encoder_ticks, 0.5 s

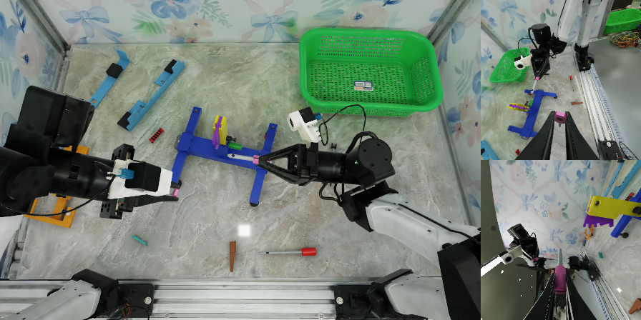R joints 23 82 29 61 -63 88, 245 -41 255, 7 100 6, 16 5 -99, 15. L joints -19 67 87 -84 50 70, 153 114 354, 1 -82 -57, -98 11 -17, 17. Camera -2 0 844, 39 1 -92, 0 -100 -1
2306,2979,2379,2743,1327,3049,15,1827,2810,3043,1091,2620,2841,17

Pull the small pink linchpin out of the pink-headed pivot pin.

2203,3106,2460,2679,1286,2979,0,1926,2807,2940,1052,2477,3008,0
